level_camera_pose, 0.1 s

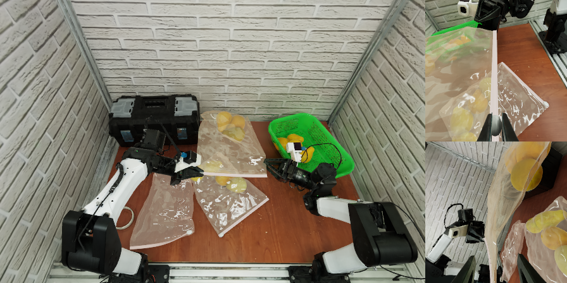R 201 673 443, -90 -6 43, 11 93 36, 48. L -40 663 397, 90 44 5, -2 15 -99, 10. Camera 895, 1 78 63, 100 -1 0
R550668361410494543511593536048 L490666349590544505498515401010

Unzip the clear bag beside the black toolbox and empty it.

R559668355409499542515592536049 L490666350589544505498515401000
